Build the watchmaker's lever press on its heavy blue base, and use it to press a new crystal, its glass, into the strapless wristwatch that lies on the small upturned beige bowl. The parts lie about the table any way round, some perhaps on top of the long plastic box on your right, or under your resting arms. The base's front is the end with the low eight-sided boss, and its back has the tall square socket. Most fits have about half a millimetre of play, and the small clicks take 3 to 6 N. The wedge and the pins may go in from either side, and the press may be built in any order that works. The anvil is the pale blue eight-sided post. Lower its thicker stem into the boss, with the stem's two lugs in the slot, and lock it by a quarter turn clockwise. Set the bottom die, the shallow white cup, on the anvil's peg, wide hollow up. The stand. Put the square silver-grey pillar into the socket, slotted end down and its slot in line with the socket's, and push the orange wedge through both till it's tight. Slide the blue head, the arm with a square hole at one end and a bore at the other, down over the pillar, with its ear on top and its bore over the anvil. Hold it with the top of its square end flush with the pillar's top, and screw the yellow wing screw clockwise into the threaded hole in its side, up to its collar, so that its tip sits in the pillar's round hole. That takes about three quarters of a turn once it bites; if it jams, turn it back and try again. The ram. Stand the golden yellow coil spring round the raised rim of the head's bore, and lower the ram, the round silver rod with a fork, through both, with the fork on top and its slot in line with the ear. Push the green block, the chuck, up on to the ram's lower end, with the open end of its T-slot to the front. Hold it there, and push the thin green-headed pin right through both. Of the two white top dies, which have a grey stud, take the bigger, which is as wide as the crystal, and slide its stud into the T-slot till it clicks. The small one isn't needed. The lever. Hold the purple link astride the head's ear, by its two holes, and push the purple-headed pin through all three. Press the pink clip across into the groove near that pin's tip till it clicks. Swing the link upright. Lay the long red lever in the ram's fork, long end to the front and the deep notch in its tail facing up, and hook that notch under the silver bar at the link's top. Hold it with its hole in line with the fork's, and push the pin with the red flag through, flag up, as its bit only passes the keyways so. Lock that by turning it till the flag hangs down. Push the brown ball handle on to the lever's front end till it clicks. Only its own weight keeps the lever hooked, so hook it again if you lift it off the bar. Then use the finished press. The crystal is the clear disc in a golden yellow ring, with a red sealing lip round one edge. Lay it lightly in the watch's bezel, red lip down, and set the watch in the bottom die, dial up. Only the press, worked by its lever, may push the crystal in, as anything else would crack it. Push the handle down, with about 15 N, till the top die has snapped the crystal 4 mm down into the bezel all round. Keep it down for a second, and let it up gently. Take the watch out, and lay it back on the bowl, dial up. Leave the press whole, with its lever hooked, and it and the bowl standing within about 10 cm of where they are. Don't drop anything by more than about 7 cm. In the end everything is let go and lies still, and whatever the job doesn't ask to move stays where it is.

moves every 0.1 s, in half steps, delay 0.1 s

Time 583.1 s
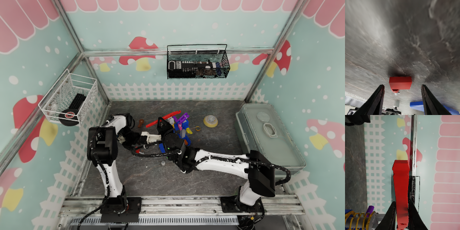C551 R486642357467500595498400500017 L444718356525595479537511592055

L497512492
L496510493
L497508497
L497504500
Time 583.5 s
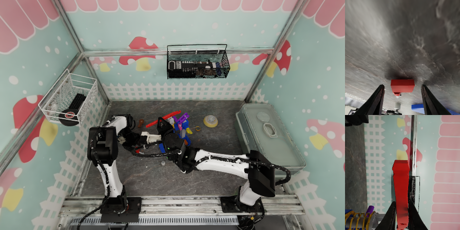C551 R486642357467500595498400500017 L444720355523595478537512592055

hold
hold
hold
L501500499500498500466
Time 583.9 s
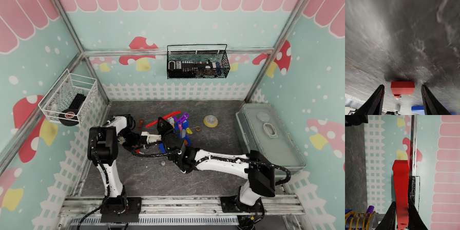C551 R486642357467500595498400500017 L444720355522595478537512592055

L501498499500498500466
L501498499500500500480
L500498500500500500489
L500498500500500500489
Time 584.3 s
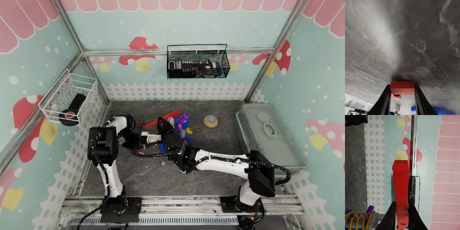C551 R486642357467500595498400500017 L444720355522595478536513592032

L500498500500500500489
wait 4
L503484500500500497490
L503470500
L510460507514502488490
L515452519526504481490
L525442529540508472490
L533440537549512466490
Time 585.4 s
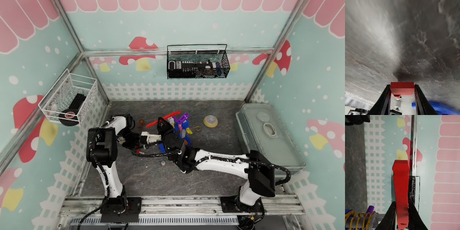C551 R486642357467500595498400500017 L445717354525595481537508592032

L541440544551514463490
L544440550553516462490
L548434554554518463490
L549430558557520463490
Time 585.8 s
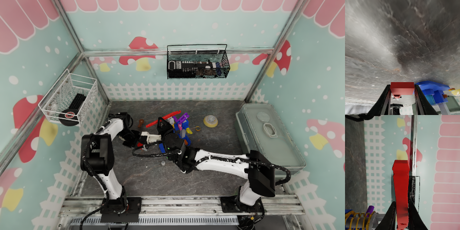C551 R486642357467500595498400500017 L450711357536593496541488590032

L552424558557520463490
L554418560557522463490
L557412559559522462490
L558406558560522463490
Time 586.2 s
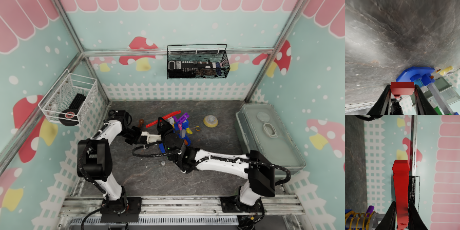C551 R486642357467500595498400500017 L457702364552585513544461581032

L558398555561524462490
L562390554561524462490
L562382551563524460490
L562374548563524460490
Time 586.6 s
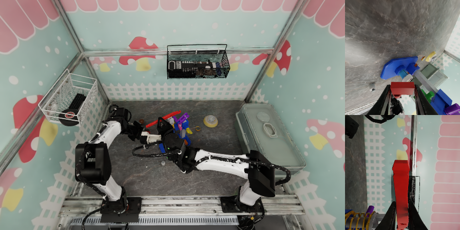C551 R486642357467500595498400500017 L464692370565571525541438567032

L560366544561524459490
L559360542560524458490
L557350538560526455490
L556340537561526453490
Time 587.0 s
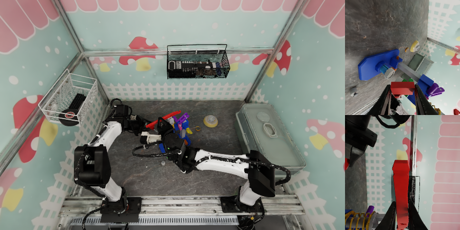C551 R486642357467500595498400500017 L472680375578554532534421550032

L540362527551520463490
L537352525554522463490
L539340523557524460490
L532358516550520468490
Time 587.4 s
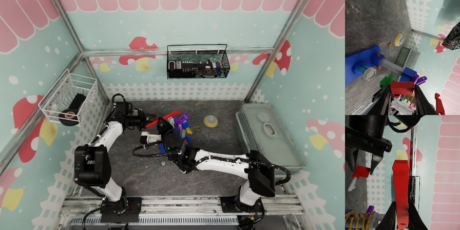C551 R486642357467500595498400500017 L477670379586538533524411538032

L534354513554524466490
L536354509556526465490
L538370503559526465490
L538398498554524469490
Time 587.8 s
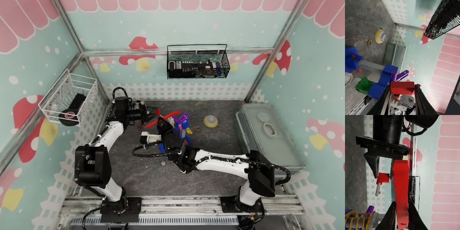C551 R486642357467500595498400500017 L482656382593519532512404524032

L530430492545520476490
L520454488534516485490
L511466488528512491490
L510474487525510494490
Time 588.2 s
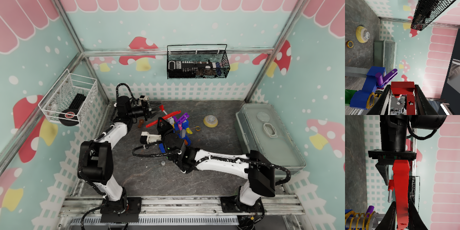C551 R486642357467500595498400500017 L487648383596503527501401510032

L510486487521508495490
L511494488520508497490
L507492490518508498490
L504484490520506497490
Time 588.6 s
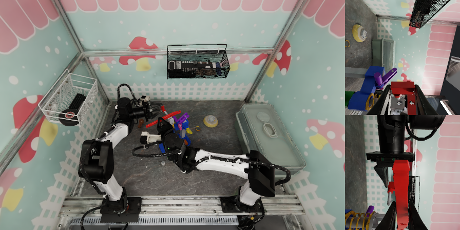C551 R486642357467500595498400500017 L488648382597501525499400508032

L503480491521506498490
L500480492520504500490
L501480493520504500490
L501480493518504498490
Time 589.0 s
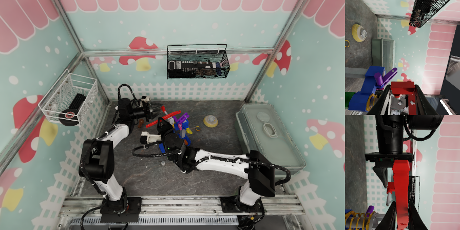C551 R486642357467500595498400500017 L489649382597500524498400507032

L501482493517504500490
L500486494514504500490
L500492497508502500490
L500494500506500500490
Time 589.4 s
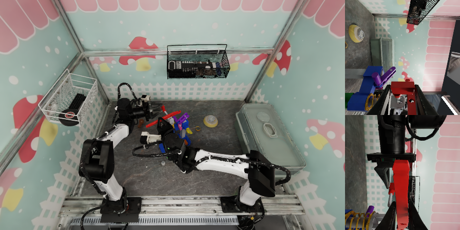C551 R486642357467500595498400500017 L489647381597498523498400502032

hold
hold
hold
hold
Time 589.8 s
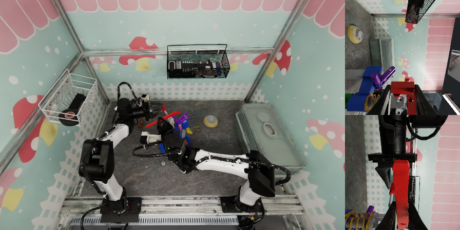C551 R486642357467500595498400500017 L489646381598498522498400500032

R500504497497498500490
R498508496496496499490
R500510494496496499490
R501506493496496499490
R500502494
R500498494
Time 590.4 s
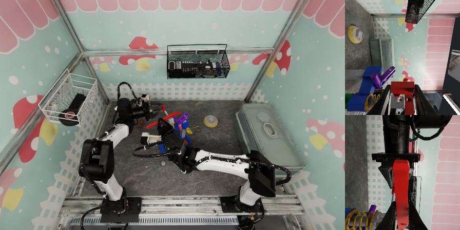C551 R486644357467502594497400501017 L489646381598498522498400499032

R498498496
hold
hold
hold
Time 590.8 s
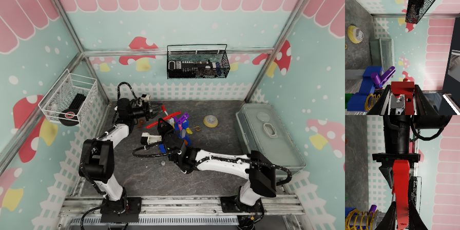C551 R486644356467502594497400501017 L489646381598498522498400500032

hold
hold
hold
hold
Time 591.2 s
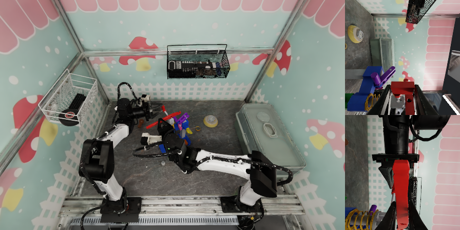C551 R486644356466503594498400502017 L489647381598498522498400500032

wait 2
R500502500
R500504500
R500508500
R500510500
R500512500
R500510500
R500508500
R499512501
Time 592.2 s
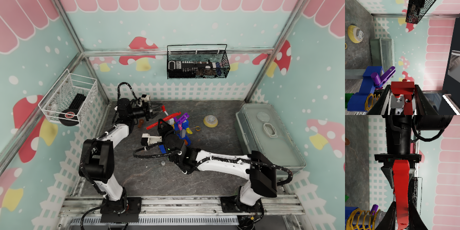C551 R486645356466503594497400502017 L489647381598498522498400500032

R499510501
R499506501
R499504501
R499506501
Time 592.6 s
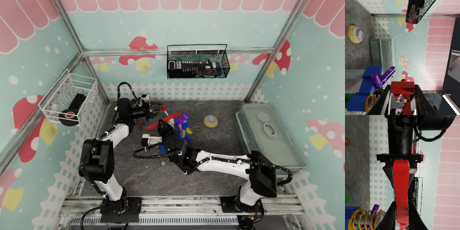C551 R487645356466503594497400502017 L489646381598498522498400500032

R499504501
R499506501
R499506501
R499506501
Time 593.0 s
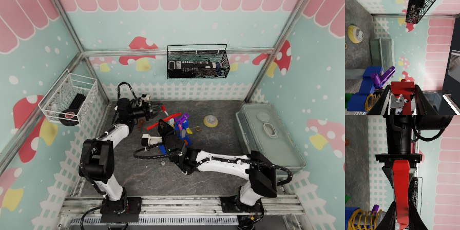C551 R487645356466502594498400502017 L489646381598498522498400500032

R499506501
R497506503
R497506503
R497506503
R499506501
hold
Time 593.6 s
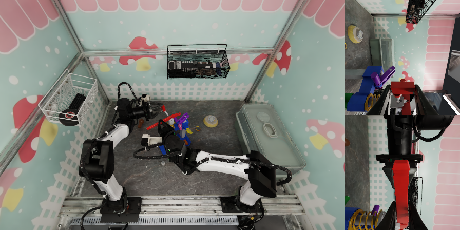C551 R486646356466502594498400502017 L489646381598498522498400500032

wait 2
R500504500 L500502497500498500490
R500506500 L501504493500494503490
R500510500 L501504490500494503490
R500514500 L502504483500492503490
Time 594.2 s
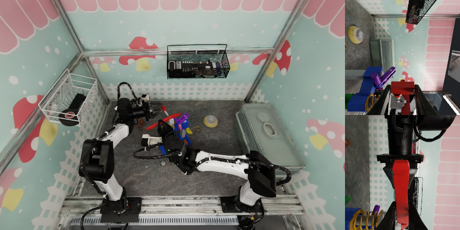C551 R486646356466502594498400502017 L489647381597498523498400500032

R500516500 L504498476500494503490
R499514499 L504494470
R499508499 L502492474
R499508499 L501496479
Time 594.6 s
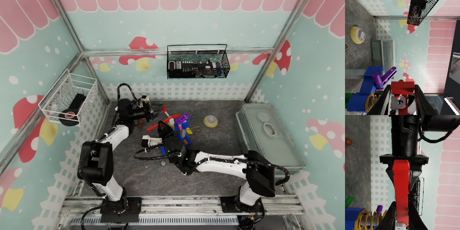C551 R486648356466503594497400502017 L489647380597499525499400501032

R499512499 L500500483
R499512499 L500502486
R499508499 L501500484
L501498484
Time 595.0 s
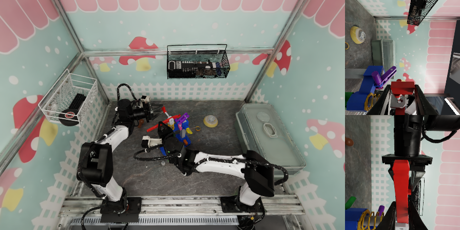C551 R486650356466503594497400502017 L489647380597500525499400501032

L501496487
L500496492
L500500497
hold
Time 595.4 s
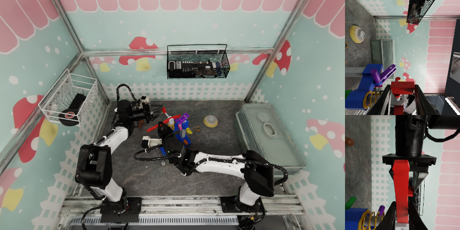C551 R486650356466503594497400502017 L490646378597500526500400500032

hold
hold
hold
L501500499
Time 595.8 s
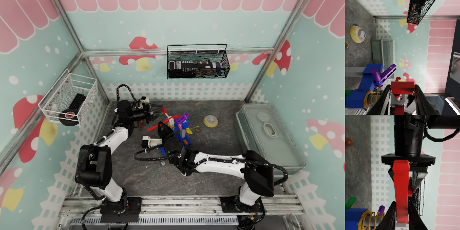C551 R486650356465502594498400502017 L490647378597500526500400500032

L503500497500498500490
L504500493
L505498491
L504494490
L504494493
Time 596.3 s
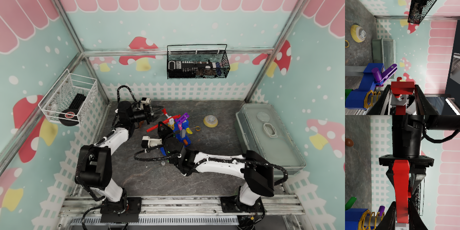C551 R486650356465502594498400502017 L490648377596500527500400501032

L505494489
L507494487
L508494486
L511496483
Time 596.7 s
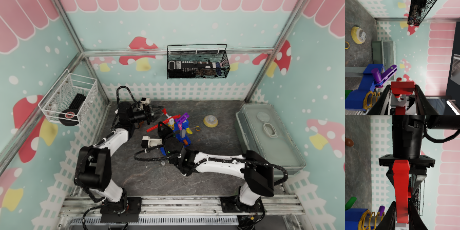C551 R486650356465502594498400502017 L490647377596500529500400501032

L510496484
L510496484501506499490
L510496484501508499490
L510496484501508499490
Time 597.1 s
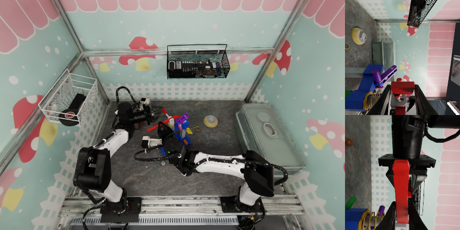C551 R486650356466502594498400502017 L490647377595500531500400500032

L510494484501508499490
L510494484501508499490
L510494484499508499490
L508494486499508499490
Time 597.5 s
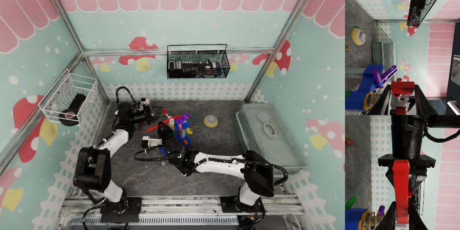C551 R486650356466502594498400502017 L490647377595500531500400500032

L508496486500508500490
L507496487500506500490
L507496487501506499490
L505496489501506499490
